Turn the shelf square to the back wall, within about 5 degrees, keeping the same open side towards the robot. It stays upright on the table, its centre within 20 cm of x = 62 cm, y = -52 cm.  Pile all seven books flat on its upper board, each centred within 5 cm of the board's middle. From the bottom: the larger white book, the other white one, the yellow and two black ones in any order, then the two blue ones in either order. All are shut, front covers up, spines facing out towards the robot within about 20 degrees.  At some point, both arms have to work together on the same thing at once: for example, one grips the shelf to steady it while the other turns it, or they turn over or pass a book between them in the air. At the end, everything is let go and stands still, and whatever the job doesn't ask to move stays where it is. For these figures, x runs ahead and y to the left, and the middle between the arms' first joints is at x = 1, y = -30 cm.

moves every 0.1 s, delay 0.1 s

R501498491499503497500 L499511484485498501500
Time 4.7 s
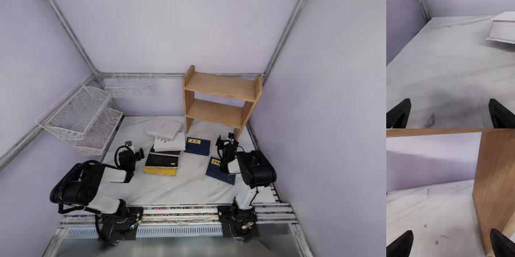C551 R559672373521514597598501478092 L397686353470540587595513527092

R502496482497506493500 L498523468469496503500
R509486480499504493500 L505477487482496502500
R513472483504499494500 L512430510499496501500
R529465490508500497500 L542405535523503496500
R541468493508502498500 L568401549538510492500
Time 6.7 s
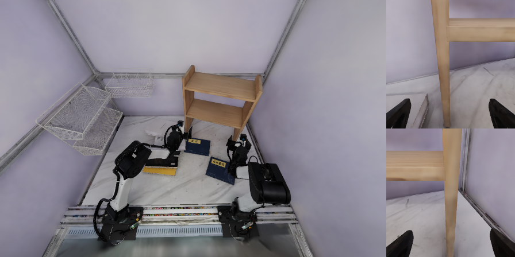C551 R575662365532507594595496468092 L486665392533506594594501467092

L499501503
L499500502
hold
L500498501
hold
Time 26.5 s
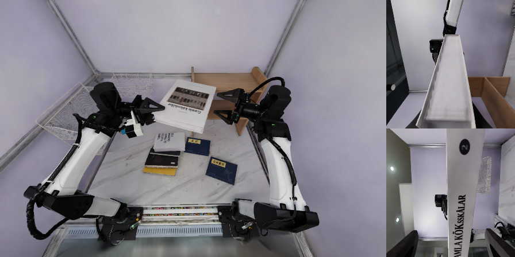C551 R521573344406501534502600502080 L473575331599502489498600501036

R473508526499499501500
R477511520497497501500
R487507514497498501500
R494503509
R499500507
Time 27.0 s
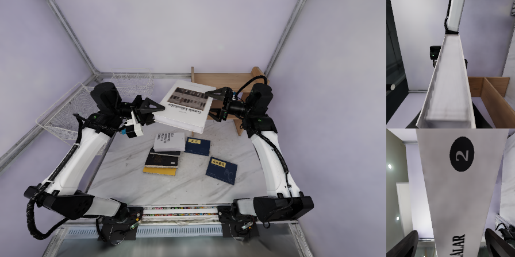C551 R512575349405502530502600500080 L473576331599503489498600501036

R499500507
R499501507
R499501507
R499501506
R499502505
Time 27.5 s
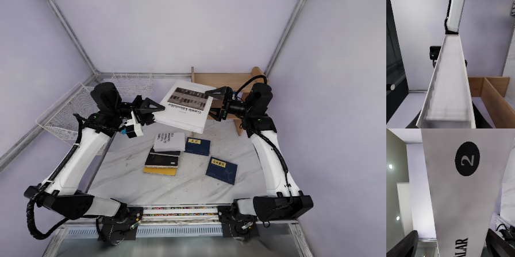C551 R512575349405501531501600500080 L473576331599503489498600501036

R500501503
hold
hold
hold
R500500500500500500460
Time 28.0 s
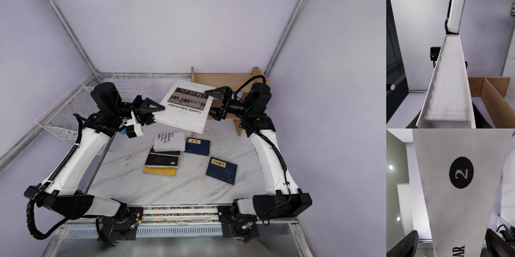C551 R512576350405501531501600500080 L473576331599503489498600501036

R500500500500500500460
R500500500500500500460
R500500499500500500460
R500500499500500500465
R500500499500500500465
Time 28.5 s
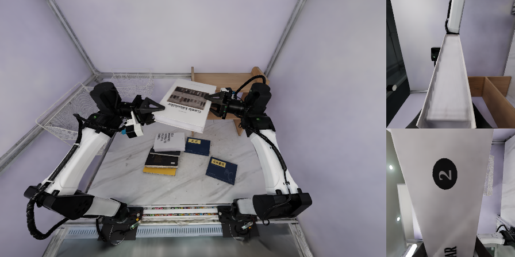C551 R512576351405501531501600500036 L473575331599502489498600503036

R500500499500500500465
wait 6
L500501501499500501540
L500501501499500501540
L500500501500500500538
L500496501502500499507
L500495501503500499500
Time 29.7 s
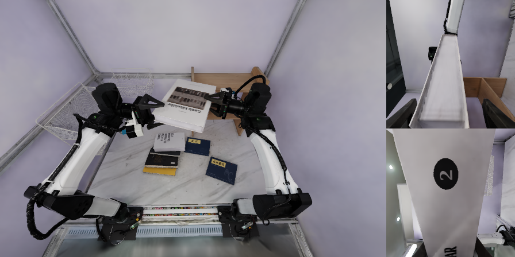C551 R512576351405501531501600500036 L473577331599503488496600499078

L500495501503500499500
L500496500
L500498501
L490500509500490500500
L479502517498480500500
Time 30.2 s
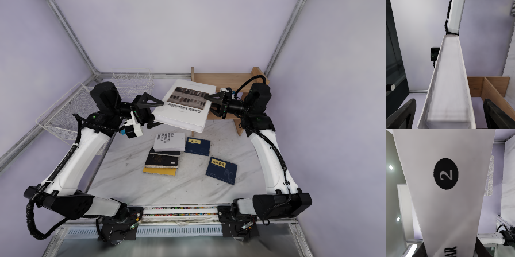C551 R512576351405501531501600500036 L473575331599503489497600502079

R500500500 L459503517491470500500
R501500501500501500490 L443502513486464498500
R505502508498508500490 L448509516469469495500
R510503514496514500490 L460520523452477491500
R528503515494529499490 L475540540437484486500
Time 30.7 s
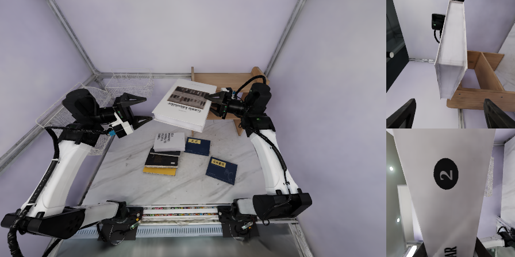C551 R512576352406501534501600499036 L456576336597502523501599486079

R545503514493542499490 L481556553427487482500
R560497505496551498490 L481565556425487481500
R570491499499556497490 L480564553428486480500
R578484504504560498490 L479561545432485479500
R581483510507560499490 L478560540434485479500
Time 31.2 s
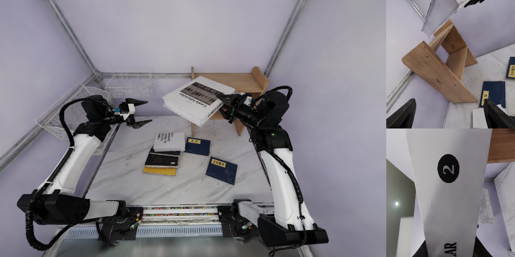C551 R527572349433503574500600496036 L448597354593509536526552419079

R577490521508557500490 L477562536435484478500
R575494530509556501490 L476564534436483477500
R562501536508549501490 L476567529436482476500
R551500535509543502490 L476566525437481476500
R529499543508527501490 L476565521438480476500
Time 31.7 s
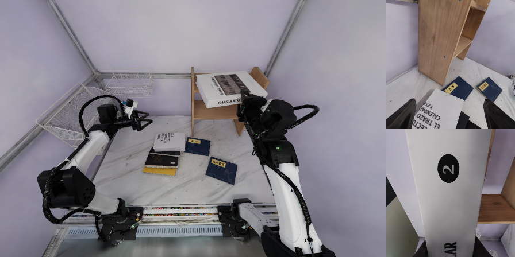C551 R550571354491498600500600502036 L439622367588518543547467418079

R511499552508514500490 L476565517439479476500
R497502564505502498490 L476567512440478475500
R488503570504495497490 L476569509440477475500
R491497560504495498490 L476568505444477475500
R495490547505496498490 L477566503447477476500
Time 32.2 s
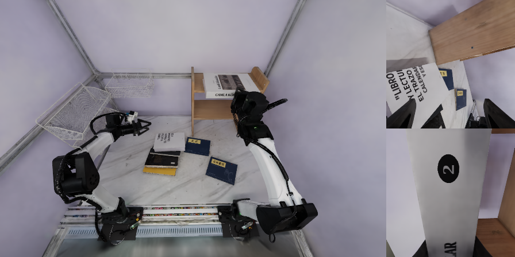C551 R553583378505504600501600496036 L430648373583529548541411483079

R500482524507498498490 L480560502461482482500
R502483512506499499490 L482555503473486487500
R502483504506500499490 L488551502490493495500
R502483504506500499490 L493549501501499501500
R502483504506500499490 L499546495501501502500
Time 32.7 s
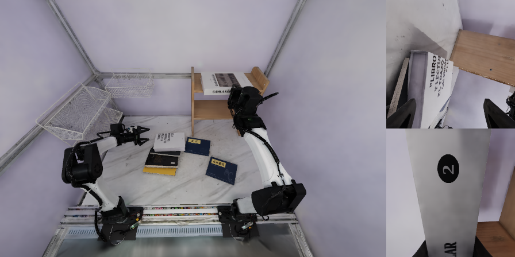C551 R552584386503505600501600495036 L423670374579535550522407531079

R502483504506500499490 L501541490498502501500
R502483504506499499490 L501527490
R502484504506499499490 L500515493
R502486503505500499490 L500507495
R501490502504500499490 L500505496
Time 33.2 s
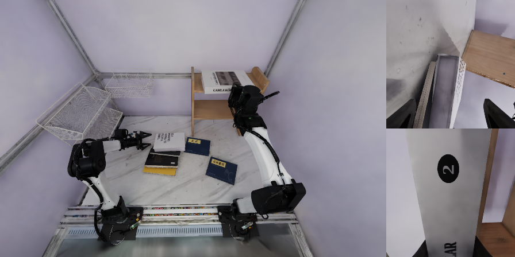C551 R552582387503503600501600497036 L424681372579537548522409534079

R500494501 L500506495
R499497501 L500506495
L500505495
L500503497
L500502498
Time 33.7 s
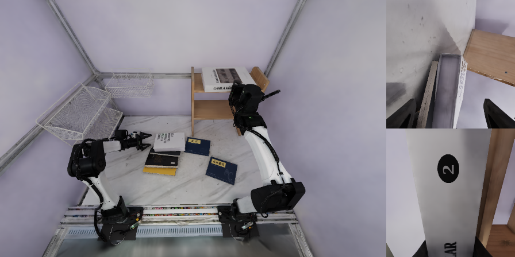C551 R552580387503499600502600501036 L424683372579537548523408533079

hold
hold
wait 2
R506503501500504500490
R511505502500507500490
R511512503497507500490
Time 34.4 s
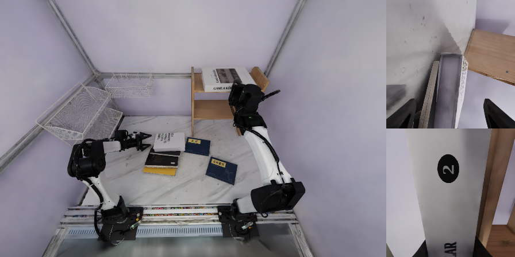C551 R553579387504499600502600501036 L423683371579537548524408532079

R508520504494506500490
R505521504494504500490
R502519503494502500490
R501518502495501500490
R501518502495501500490
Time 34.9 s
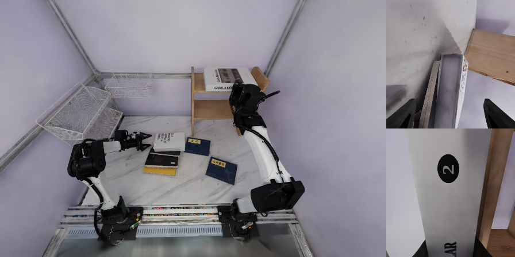C551 R554580388507499600502600501036 L423683371579537548524408532079

R501518502495501500490
R501518502495501500490
R500518502495501500490
R501516502495501500490
R501511501496501500490
R501506500
R501503500
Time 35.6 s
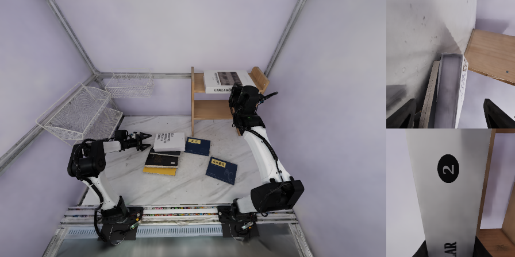C551 R554584388508503600502600497036 L423683371579537548524408532079

R501502500
hold
hold
hold
R499500500500500500540
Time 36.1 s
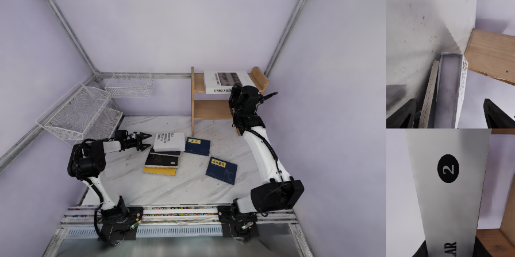C551 R554584388508504600502600496036 L423683371579537548524408532080

R499499500500500500540
R500499500500500500540
R501498500500500500512
R500498500500500500507
R499498500
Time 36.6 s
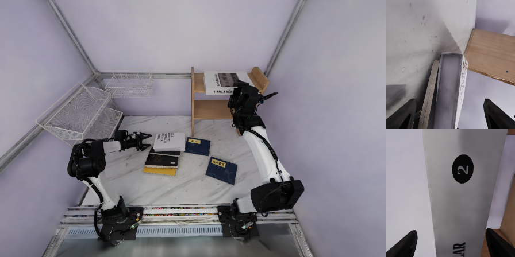C551 R554584388508504600502600496083 L424683371579537548523408532080

R499498500
hold
hold
hold
hold
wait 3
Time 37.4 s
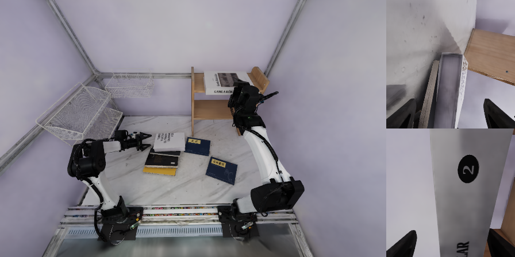C551 R554583388509504600502600496084 L424683371579537548523408532080

hold
hold
hold
hold
hold
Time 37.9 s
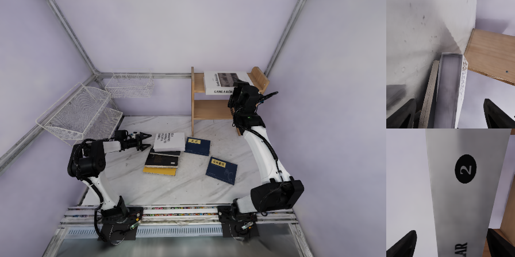C551 R554584388509504600502600495084 L424683371579537548523408532080

R501501494500500500479
R502502488499501500479
R503501471500502498488
R505499455500504496500
R509480441508509484500
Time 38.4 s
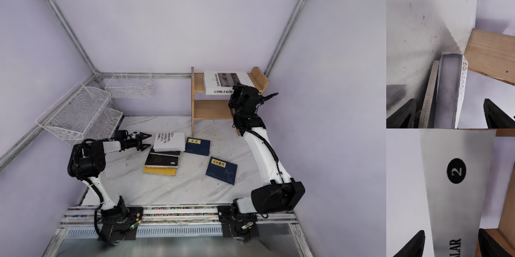C551 R555586386510506599503600494064 L424683371579537548523408532080

R509458437517513473500
R507448443525522455500
R505444452530530442500
R496456462530533435500
R490465465529534433500
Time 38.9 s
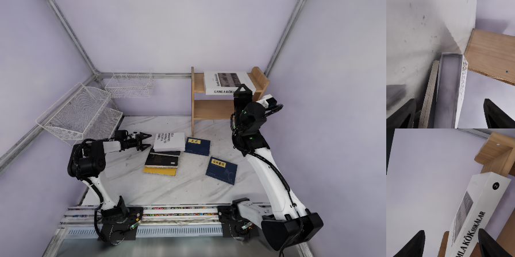C551 R554573366523477595545589511064 L424683371579537548523408532080

R483475468529531433500
R477481473528529433500
R475496486524526436500
R474508497519523439500
R485519511510516454500
